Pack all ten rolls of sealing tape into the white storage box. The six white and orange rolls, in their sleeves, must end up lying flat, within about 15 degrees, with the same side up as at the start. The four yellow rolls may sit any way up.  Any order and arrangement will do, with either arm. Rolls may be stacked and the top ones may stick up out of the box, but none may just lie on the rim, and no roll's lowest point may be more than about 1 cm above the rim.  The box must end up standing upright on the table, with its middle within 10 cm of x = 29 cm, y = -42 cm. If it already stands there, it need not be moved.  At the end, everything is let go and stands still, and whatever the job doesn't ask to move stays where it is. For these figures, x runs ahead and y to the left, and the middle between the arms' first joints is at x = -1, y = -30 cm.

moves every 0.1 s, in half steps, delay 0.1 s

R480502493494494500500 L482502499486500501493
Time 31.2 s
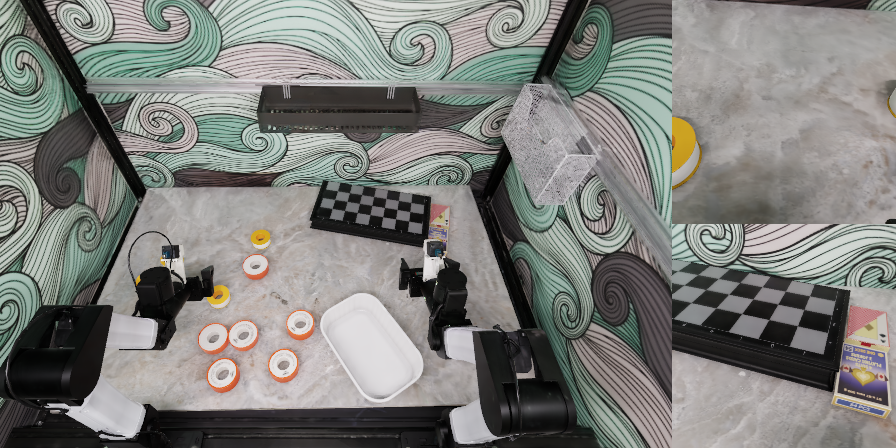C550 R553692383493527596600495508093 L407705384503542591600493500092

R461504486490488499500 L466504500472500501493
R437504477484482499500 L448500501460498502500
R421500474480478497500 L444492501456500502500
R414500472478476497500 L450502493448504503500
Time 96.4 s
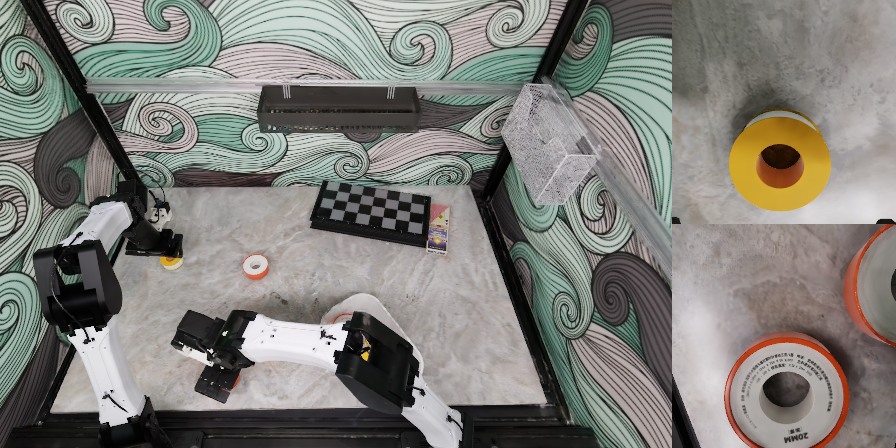C550 R437709320468594509529501596091 L383709398502598521600499493084

L500498504
hold
hold
hold
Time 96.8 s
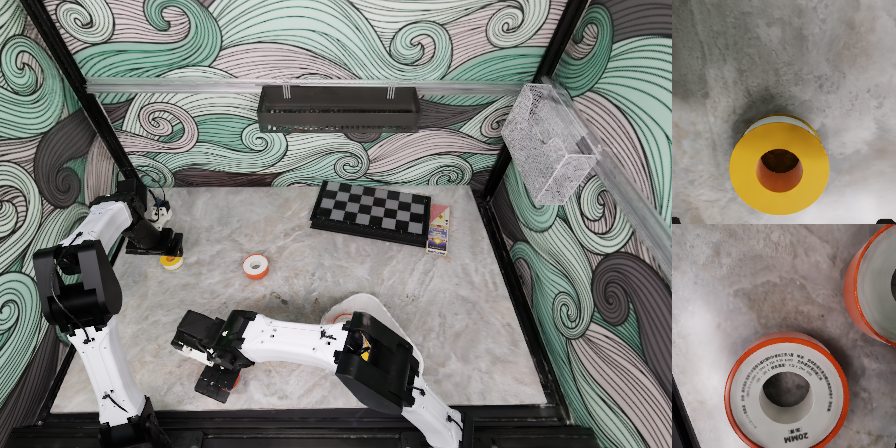C550 R437709320468594509529501596091 L383709398502598522600499493084

hold
R494520502 L500520504
R488542505 L501542510
R482560507 L501560514
R480576507 L503578510
R484568505 L504574504
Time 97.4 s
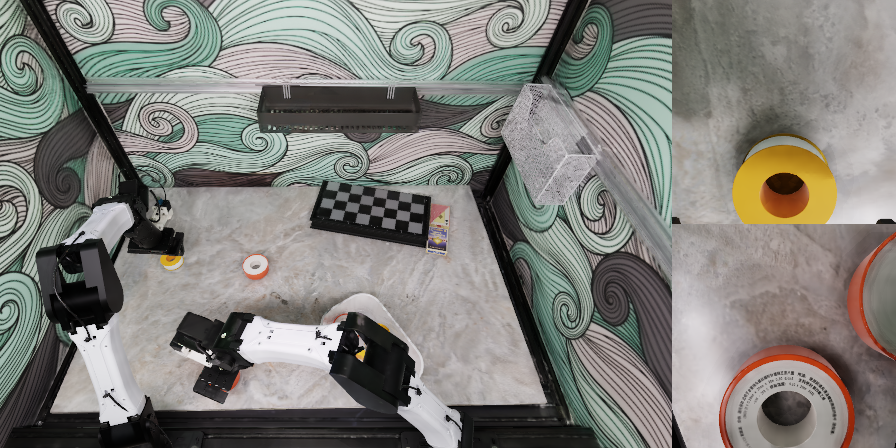C550 R435714321467594509529501596091 L383712401502597524600500493084

R486552505 L504560502
R490528503 L504536500
R492516502 L506522498
R496512500 L506518494
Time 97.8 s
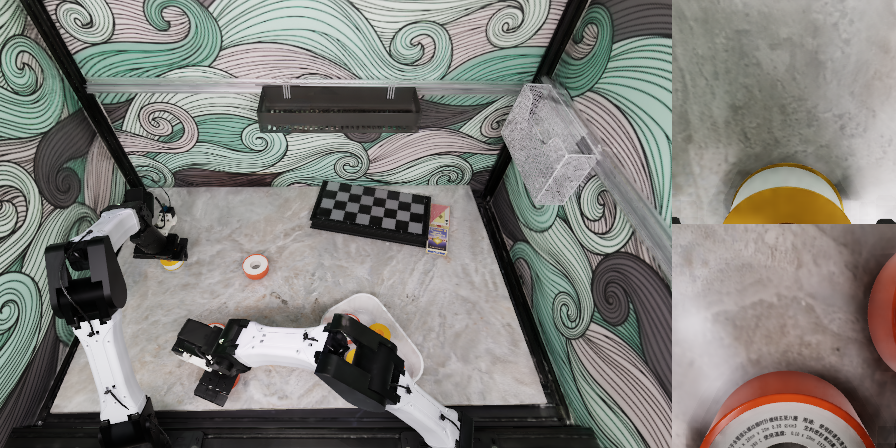C550 R433720322468594509529501596091 L382719402502597524600500493084

R500512500 L507518490
R500514500 L507518488
R502514500 L507520488
R502512500500500498467 L505518488494500500461
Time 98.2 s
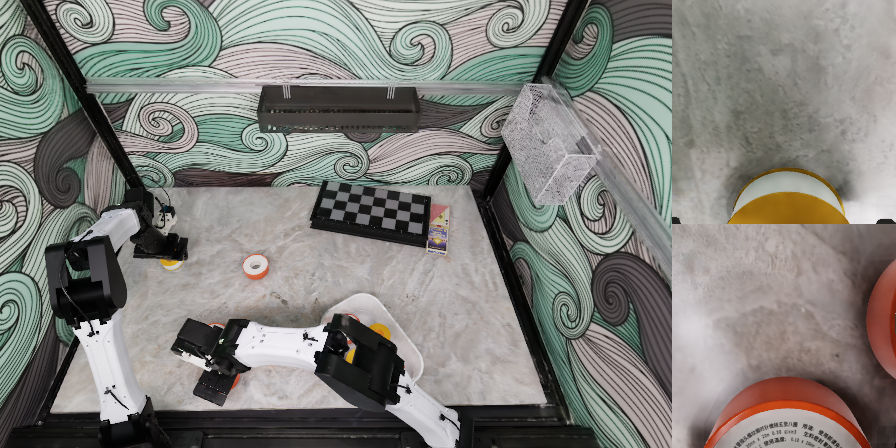C550 R433721322467594509529501596091 L382719402502597524600500493084

R502508500500500498467 L504512492496500500461
R502504500500500498482 L502506496498500500479
R502504500500500498491 L502506496498500500490
R502504500500500500492 L502506496498500500489
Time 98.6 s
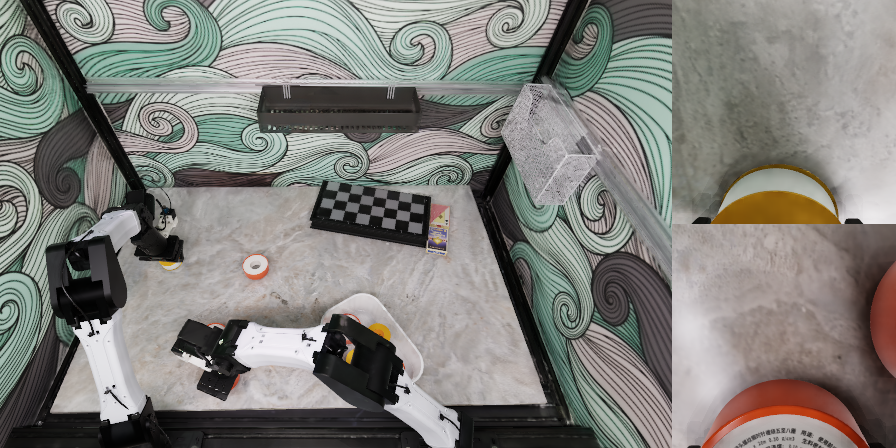C550 R433721322467594509529501596067 L383720402502597523600500493057

R502504500500500498492 L502506496498500500489
R502486498 L500488496
R502470498 L500472496
R512440495 L501444490
R516412495 L503414488
R528386491 L503386482
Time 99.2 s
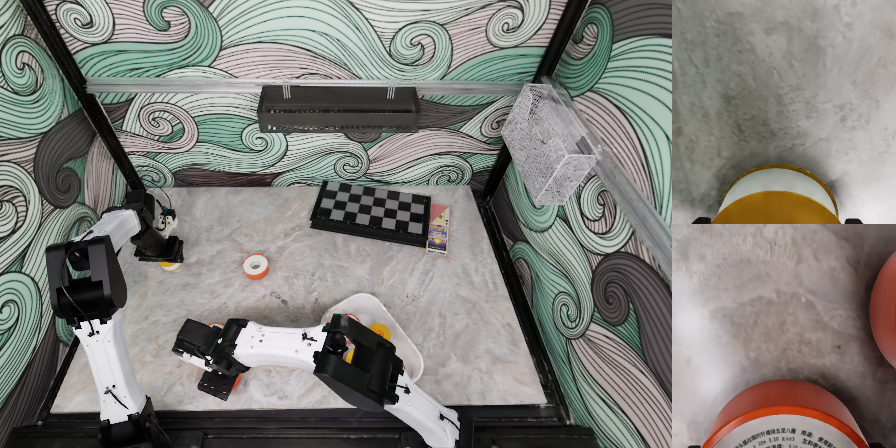C550 R434721321470595509529501596067 L383720400502598520600499493057

R535360488502500508490 L503360480508500502490
R536348490505500512490 L503352480512500503490
R534356490505500512490 L503356480512500503490
R528402491502500508490 L501390488510500501490
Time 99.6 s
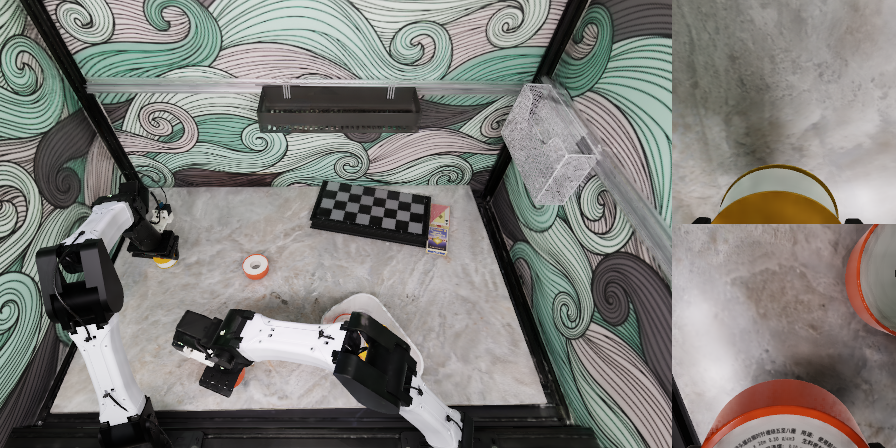C550 R439707320470595509529500596067 L384709396503598518600499493057

R520442495 L502424492508500502490
R512460497 L500448496506500502490
R508462498 L500452498508500502490
R504460500502500506490 L500452502510500501490
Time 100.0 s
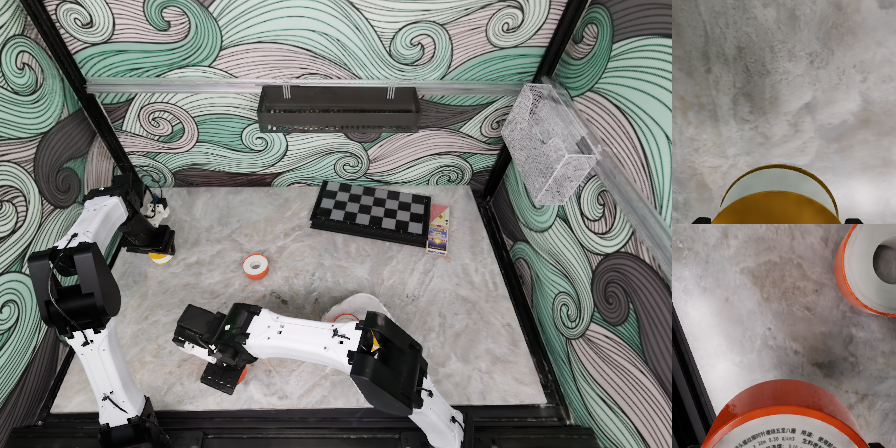C550 R441703319470595509529500596067 L384703395503598518600498493057

R504460500502500506490 L498450504510500501490
R502460500502500506490 L498454506510500501490
R500464500502500508490 L498460506510500501490
R496474502502500506490 L498476506506500502490
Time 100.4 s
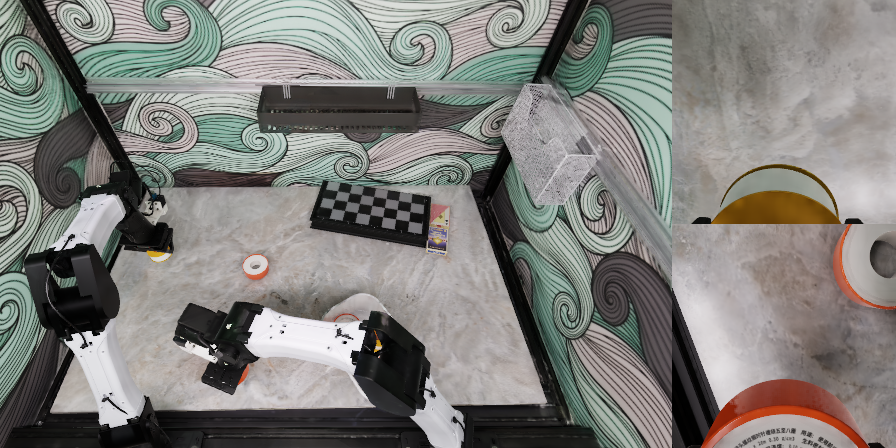C550 R442700319470595509529500596067 L384699395502598520600499493057

R496488502 L500494502
R496500502 L500504502
R496504502 L500510500
R496504502 L500508500
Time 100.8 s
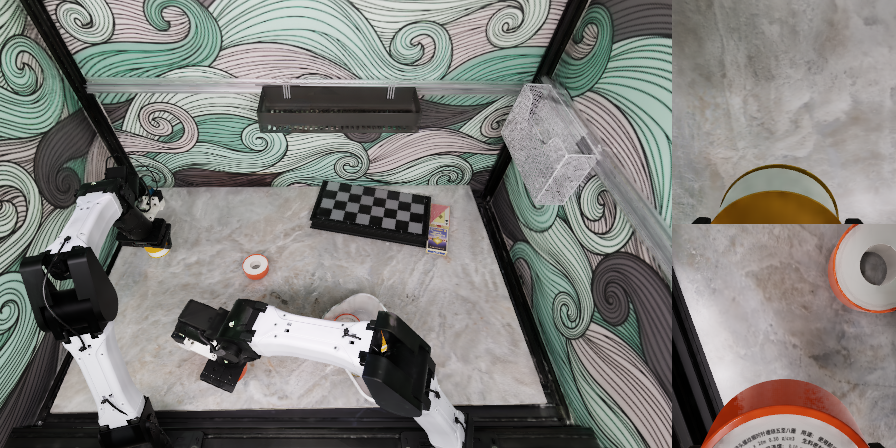C550 R442697319468594510529500596067 L384696395502597523600500493057

R498504502 L500508502
R500508500 L500508500
R500510500 L500508502
R500510500 L500508502
R500508500 L500508500
R500508500 L500508500
R500508500 L500508500
R519508509 L500508500
R535508518500504498490 L500508500
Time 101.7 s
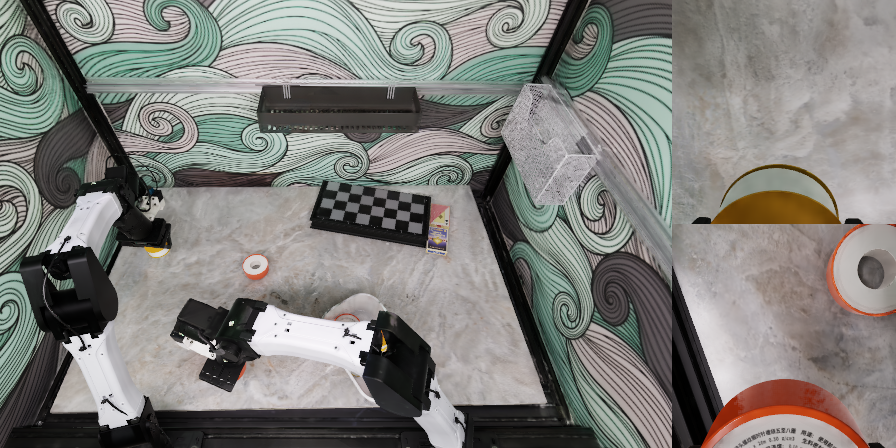C550 R441696319467594510529500596067 L384696395502597523600500493057

R559508525500506498490 L500504500
R576494536500508502490
R576472542503508510490
R570462542503506514490
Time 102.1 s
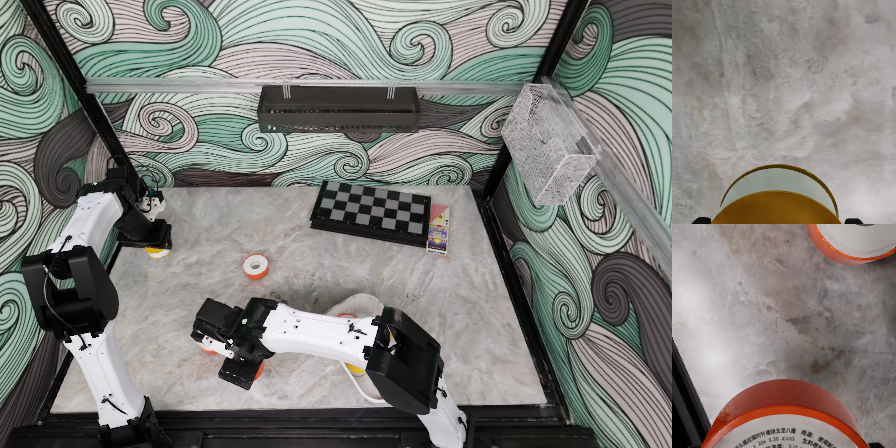C550 R454702323474596510533499594067 L384697395502597522600500493057

R566468539503506512490
R568478534503504510490
R570486530500504508490
R574486530500504508490
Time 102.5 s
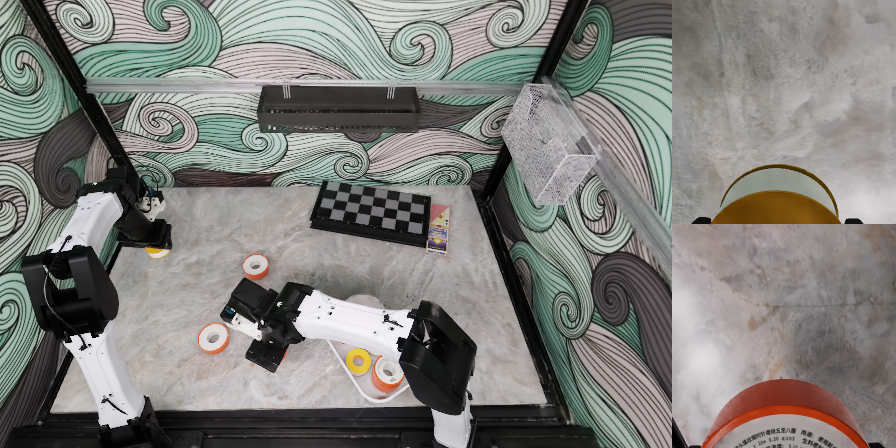C550 R464699330473595513537498593067 L384697395502597522600500493057

R572482530501504510490
R570482530501502510490
R570484530500502508490
R570486528498502508490
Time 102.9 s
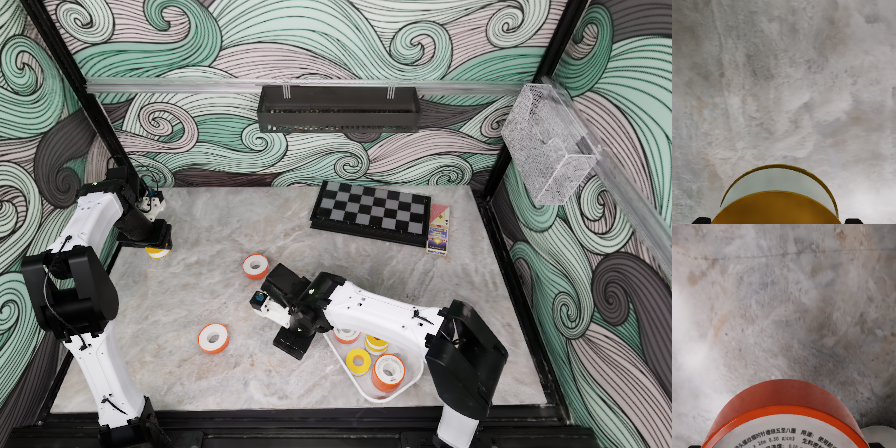C550 R479698337473595515542498591067 L384697395502597522600500493057

R571490526498502508490
R573490524498502508490
R573490524500500508490 L518500491500504500490
R571490524500500508490 L537500482500508500490
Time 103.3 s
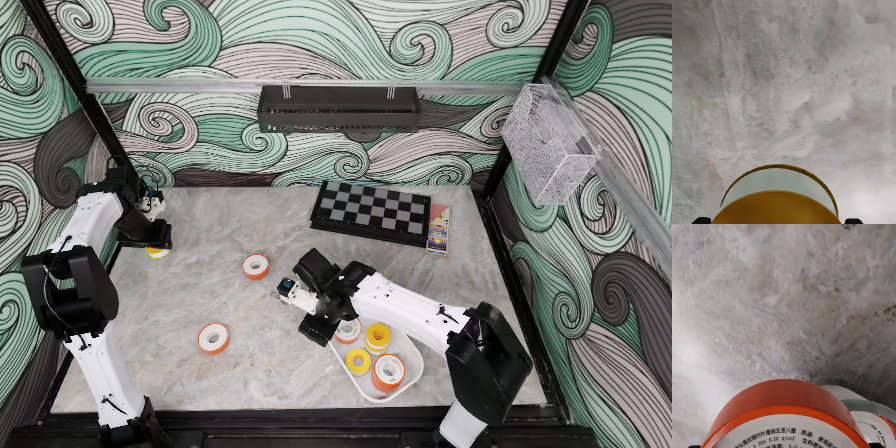C550 R490698343473595516546498589067 L384697395502598522600500493057

R571496522500500506490 L560502469500514500490
R569500522498500506490 L574490460502518500490
R553526513498498506490 L576472460508520500490
R536548506498496506490 L574464464512520501490
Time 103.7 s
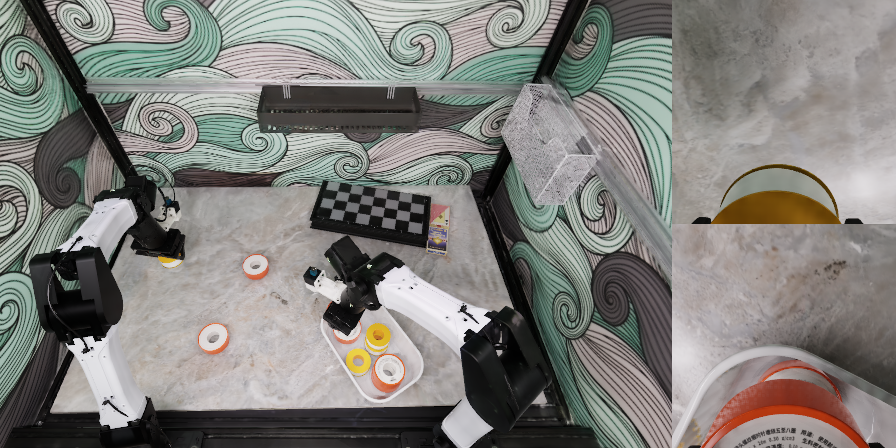C550 R503699349474595518550498586067 L394701390504598517599499485057

R514564495498494508490 L572470464512520499490
R498566496501494510490 L574478462510520499490
R486556501503496510490 L574484462508520500490
R486550505503498510490 L574484460506520500490
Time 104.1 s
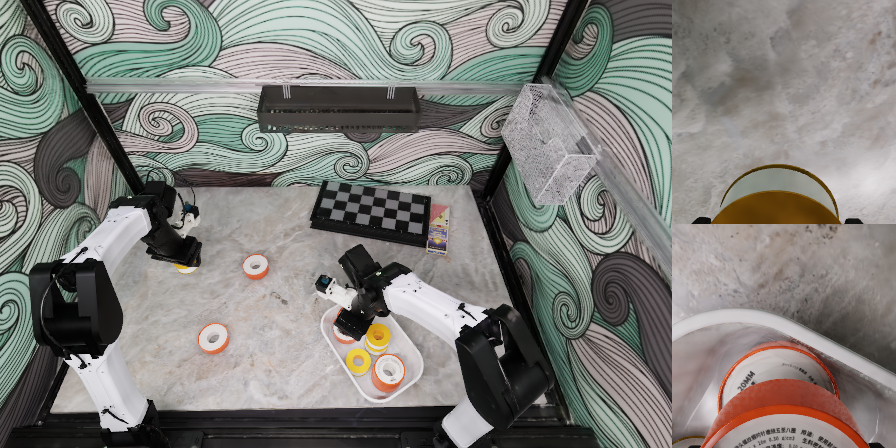C550 R507708349474595516549498587067 L406699384506598519596499474057

R488530505500498508490 L574482462506518498490
R490514501500498508490 L572482460506516498490
R492506498500498508490 L572484458506516498490
R494504494498498506490 L572484456506516498490
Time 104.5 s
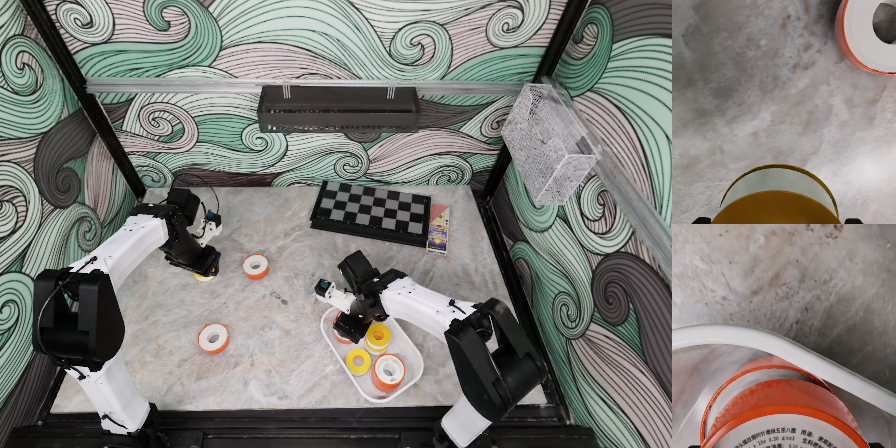C550 R506712350473595518549497587067 L421699377508598518592499461057

R495506490496500506514 L572486456506518498490
R497506490496500504514 L572486458506516498490
R497506490496500504511 L572486458506516498490
R500502494 L572486458506516498490
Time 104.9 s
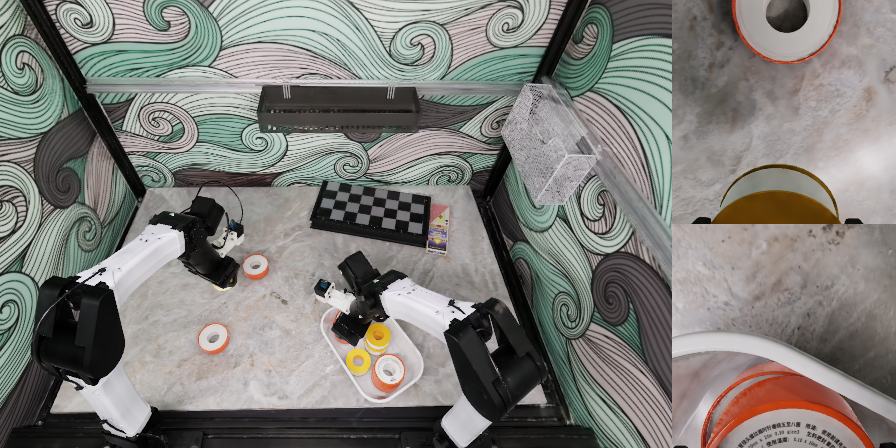C550 R506713350472594518549498587079 L432698371511598517588499452057

R500486496 L570486458506516498490
R500468498 L570486458506516498490
R508440504 L566488458504514498490
R513412511 L564488459504514498490
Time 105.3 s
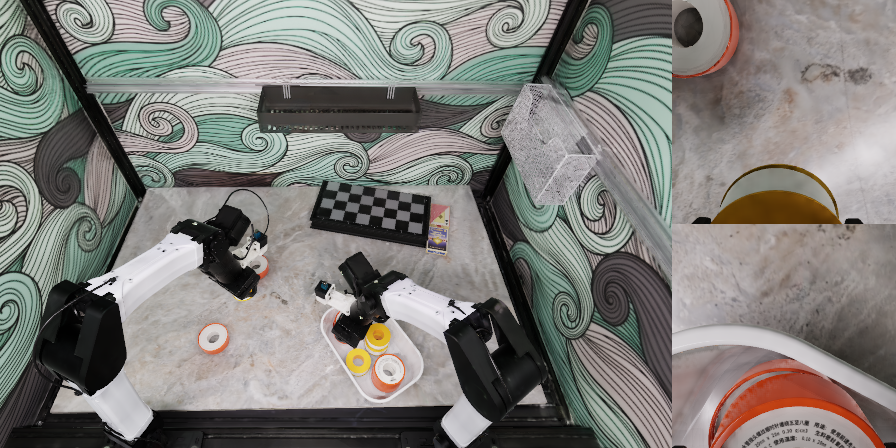C550 R506712349471595515548500587080 L447698364514598516581498441057

R513414513 L542488470504510498490
R529428520502496500500 L544488470504510498490
R547448522498494496500 L550488467504512498490
R562462535496494496500 L564488461504514498490
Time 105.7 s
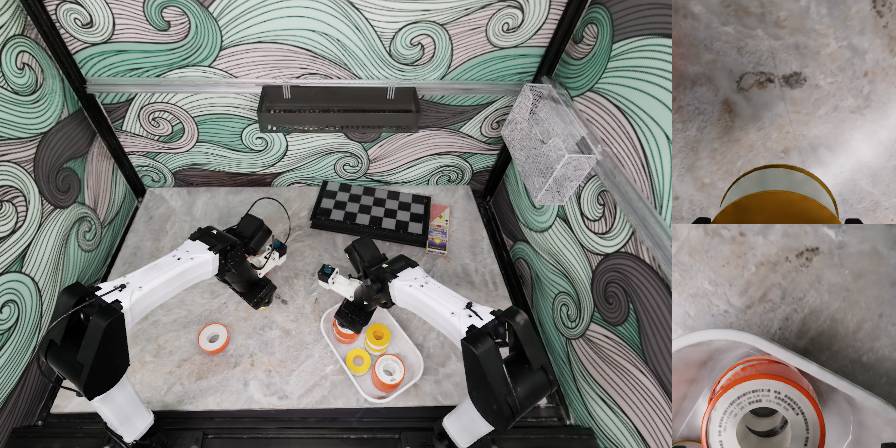C550 R508701353469593518550499587080 L455698359514598515576499435057

R564470543498492496500 L574488458504516498490
R564486543496490496500 L574488462504516498490
R562498541494488494500 L574488468504516498490
R562500543494488496500 L573492470502516498490
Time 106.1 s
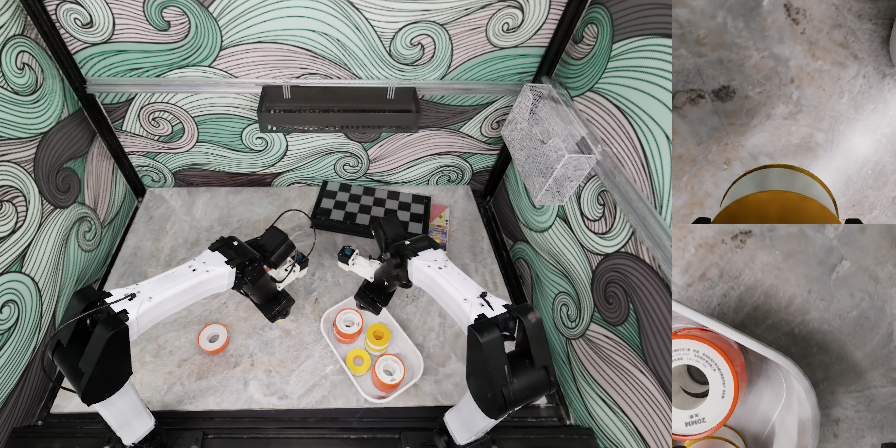C550 R519697362470593519551499586080 L467697351517598514568499427057

R560498545496488496500 L572496466502516500490
R556496545498488498500 L572498464500516500490
R552498541498488498500 L572496462500516500490
R542498532496488498500 L570496464500516500490
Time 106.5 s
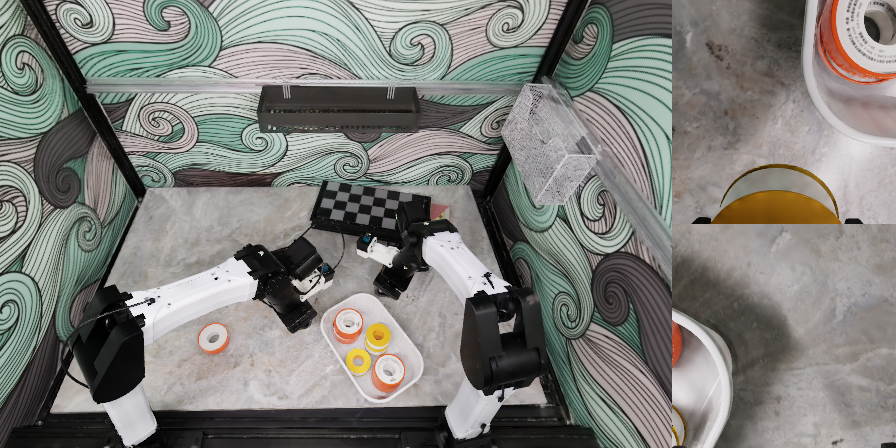C550 R530697371471594518549499587080 L480697345519597513560499420057

R533498524496488498500 L568496462500516500490
R517498509496490500500 L568496462500516502490
R504498498496492500500 L568496462500516502490
R498498492496494500500 L568498462500516502490
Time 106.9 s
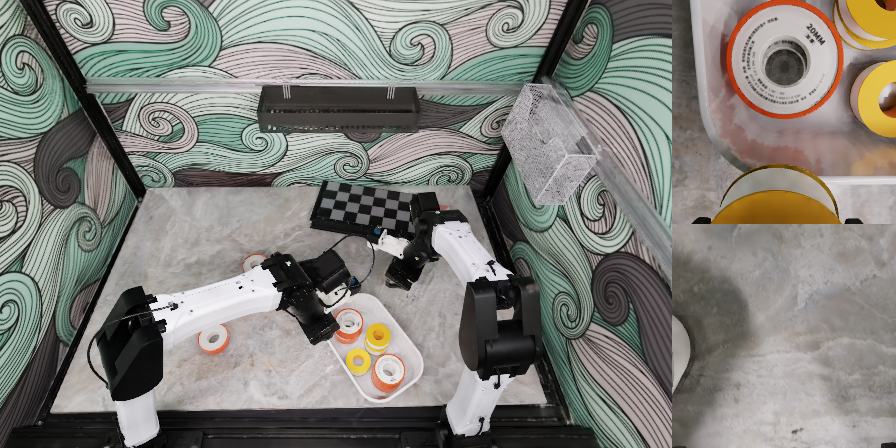C550 R536697376470594518547498588080 L493697339521597511551499414057

R496498494496496500500 L566498462500516502490
R496498494 L566504462500516502490
R498498494 L566508462500516504490
R498498496 L552532469498516504490
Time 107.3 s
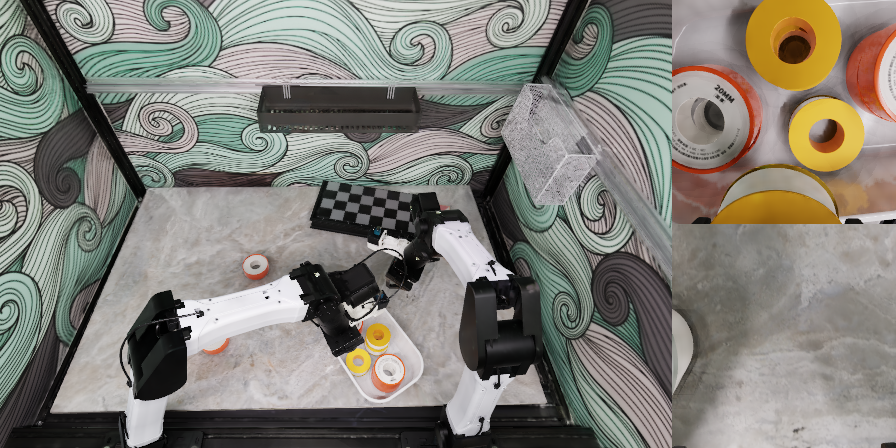C550 R536697375470594517545499589080 L508697332522597509540499408057

L537546478498512504490
L517544487500508504490
L512542497
L506540502
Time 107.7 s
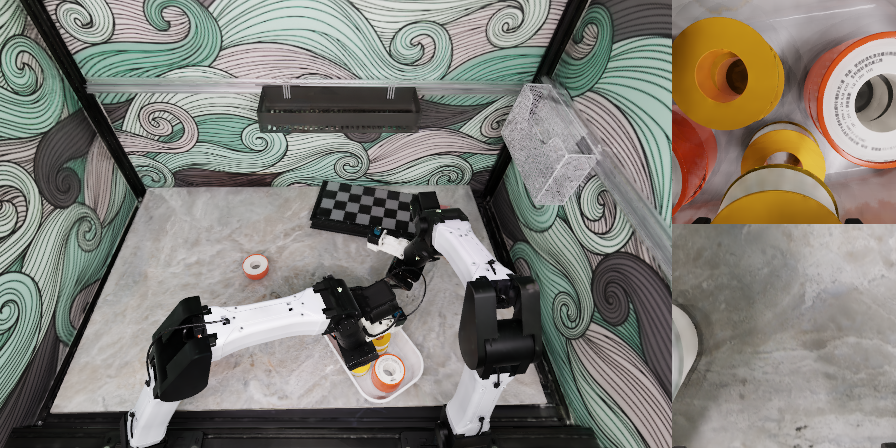C550 R536697375470594516545500589080 L512703328521598507536499407057

L500544504
L498544504
L498538504
L498530504
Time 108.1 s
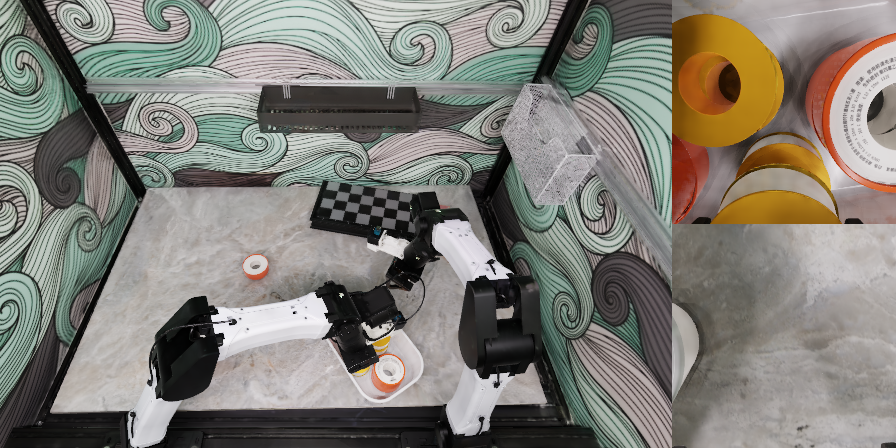C550 R536697375470594515545500589080 L513708328521598507536499407057

L498528504
L498528502
L496532502
L496528502
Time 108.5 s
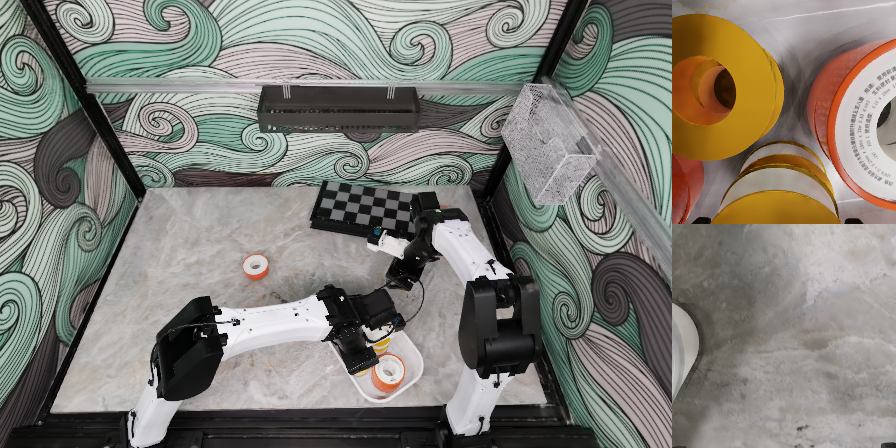C550 R536697375470594515545500589080 L513710328522597507536499407057

L494522502
L494516502
L494514502
L492514500
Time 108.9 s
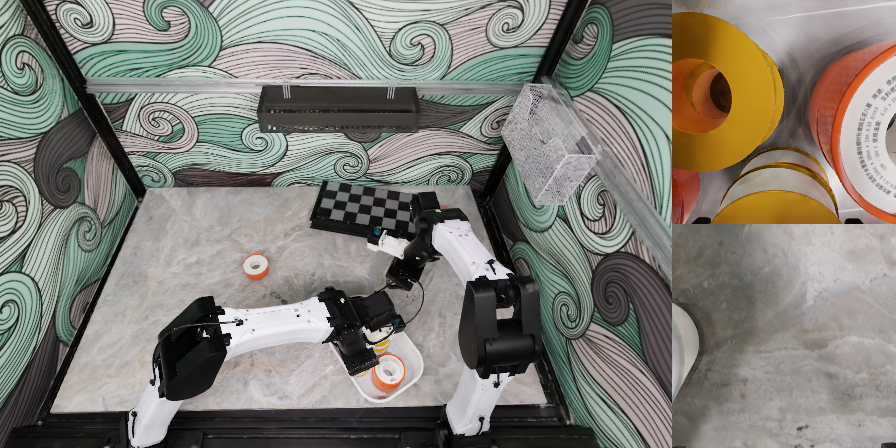C550 R536697375470594515545500589080 L514712328522597507536499407057

L492512500500502502514
L492510500500502502511
L496506500500502500508
L500500500
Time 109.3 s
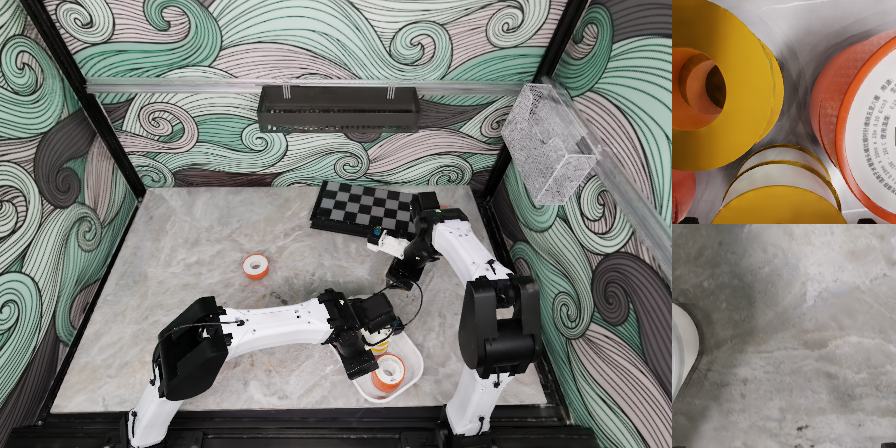C550 R536697375470594515545500589080 L513713328521597507535499406068

hold
hold
hold
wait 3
R480500505500500502512 L500482500
